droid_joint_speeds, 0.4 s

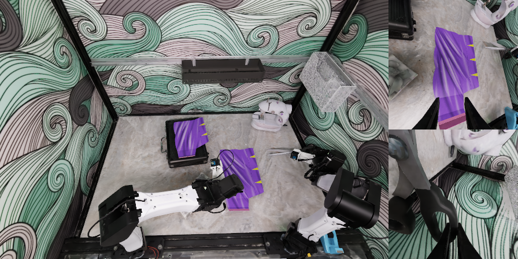R joints -35 94 33 41 -14 -106, 379 -519 122, 89 -33 -32, 36 8 93, 10. L joints -70 92 62 -21 -25 -67, 209 -62 142, 60 -40 -69, -7 -89 45, 37. Camera -116 75 884, 64 -1 -77, -2 -100 -1

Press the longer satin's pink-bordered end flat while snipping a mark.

[0.06, 0.29, -0.07, 0.49, -0.10, -0.06, 1.00, -0.24, 0.39, 0.36, -0.19, -0.06, -0.27, 0.62]
